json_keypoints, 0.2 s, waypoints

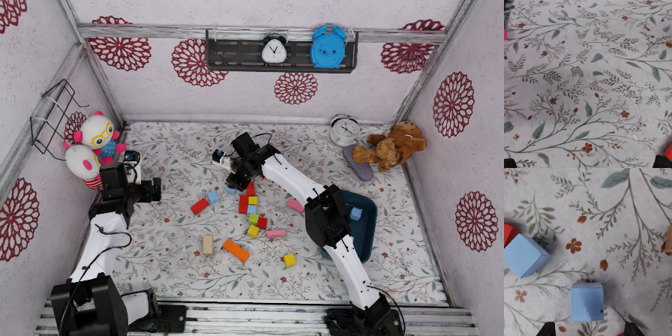R 429 86 78, 20 43 -88, 91 -41 1, 46. L 356 355 172, 76 -1 -65, -1 -100 0, 89. Camera -146 18 981, 57 1 -82, 2 -100 1
{"right": {"points": [404.6, 34.0, 183.3, 399.1, 99.7, 77.7, 459.3, 72.3, 78.2]}, "left": {"points": [264.8, 356.1, 250.1, 355.5, 300.8, 172.0, 356.3, 410.0, 171.9]}}

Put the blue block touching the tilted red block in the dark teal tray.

{"right": {"points": [408.5, 42.2, 148.0, 400.5, 107.0, 41.8, 461.8, 79.2, 41.5]}, "left": {"points": [265.2, 355.9, 250.4, 355.2, 300.5, 171.6, 356.0, 409.8, 171.4]}}
